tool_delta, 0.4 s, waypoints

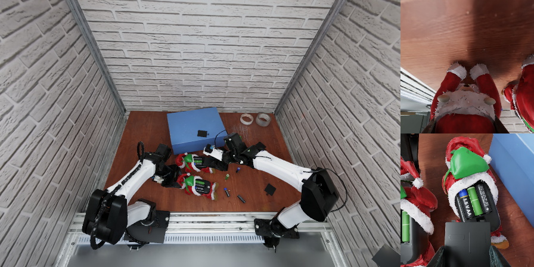R 88 740 386, -65 74 17, 24 -2 97, 46. L -68 794 300, 56 83 -6, 12 0 99, 48. Camera 886, 3 79 61, 100 -4 0

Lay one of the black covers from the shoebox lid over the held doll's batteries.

R508426498501508492495 L500500500500500500495
